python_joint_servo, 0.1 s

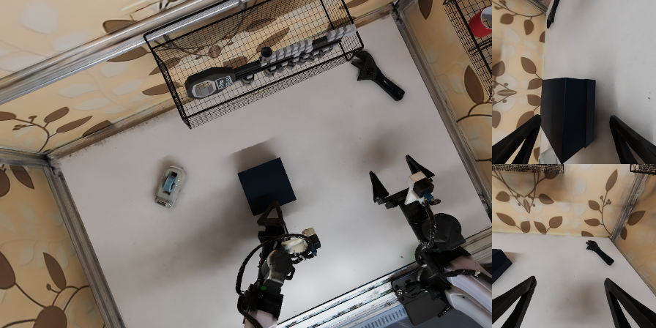R joints 3 73 9 52 4 0, 339 -291 141, 98 0 -21, 0 -100 1, 93. L joints -43 101 41 27 -6 65, 337 15 72, 67 -49 -56, -65 0 -76, 93. Camera 451 61 976, 5 -3 -100, -40 -91 0
right.servo_j([0.061, 1.276, 0.164, 0.907, 0.069, -0.004])
right.gripper.move(0.093)
left.servo_j([-0.754, 1.768, 0.711, 0.463, -0.099, 1.128])
left.gripper.move(0.093)

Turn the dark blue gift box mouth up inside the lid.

right.servo_j([0.057, 1.295, 0.167, 0.923, 0.034, -0.017])
right.gripper.move(0.053)
left.servo_j([-0.764, 1.730, 0.694, 0.442, -0.099, 1.110])
left.gripper.move(0.052)
